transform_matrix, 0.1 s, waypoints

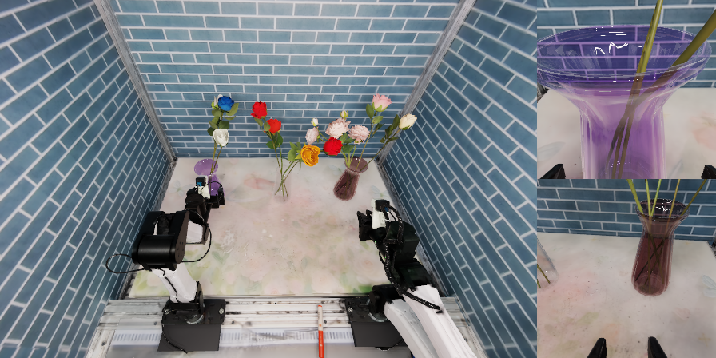R 263 -280 209, 95 10 -30, 10 -99 1, 28. L 438 306 141, 99 -1 -17, -1 -100 0, 92. Camera -145 73 876, 65 -2 -76, -1 -100 1
right matrix: 0.301 0.104 0.948 0.263 0.037 -0.995 0.098 -0.280 0.953 0.006 -0.303 0.209; gripper: 0.028
left matrix: 0.171 -0.012 0.985 0.438 0.002 -1.000 -0.013 0.306 0.985 0.004 -0.171 0.141; gripper: 0.092

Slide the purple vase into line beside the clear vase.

right matrix: 0.300 0.104 0.948 0.263 0.040 -0.994 0.097 -0.280 0.953 0.009 -0.303 0.209
left matrix: 0.088 0.016 0.996 0.397 0.005 -1.000 0.015 0.312 0.996 0.003 -0.088 0.172
